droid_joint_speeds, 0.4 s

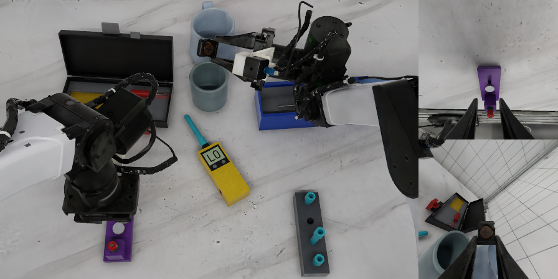R joints 16 136 80 59 -60 -47, 494 -14 136, 24 97 2, 63 -17 75, 29. L joints -33 96 64 -63 2 -33, 218 158 60, -11 2 -99, 0 -100 -2, 35. Camera 10 -4 703, 47 1 -88, 0 -100 -1

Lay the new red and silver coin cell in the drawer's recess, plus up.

[0.00, 0.00, 0.00, -0.01, 0.00, 0.00, 0.75, 0.01, 0.03, -0.07, 0.09, 0.00, 0.01, 0.63]
